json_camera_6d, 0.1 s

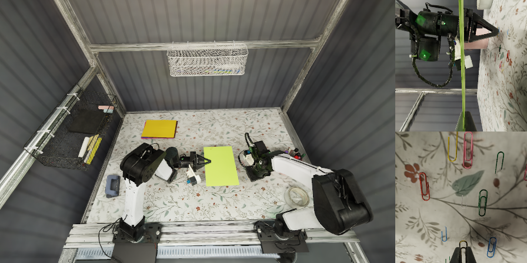R 280 231 814, -4 51 86, 95 -25 20, 6. L 53 151 788, 100 -2 -1, 2 63 77, 0. Camera 821, -3 -62 -79
{"right": {"position": [0.280, 0.231, 0.814], "rotation": [-0.312, -0.821, 0.478, 0.949, -0.246, 0.197], "gripper": 0.006}, "left": {"position": [0.053, 0.151, 0.788], "rotation": [0.010, 0.773, -0.634, 0.020, 0.634, 0.773], "gripper": 0.000}}

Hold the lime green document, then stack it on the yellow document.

{"right": {"position": [0.285, 0.233, 0.825], "rotation": [-0.257, -0.844, 0.470, 0.966, -0.213, 0.144], "gripper": 0.003}, "left": {"position": [0.053, 0.151, 0.788], "rotation": [0.010, 0.773, -0.634, 0.020, 0.634, 0.773], "gripper": 0.000}}
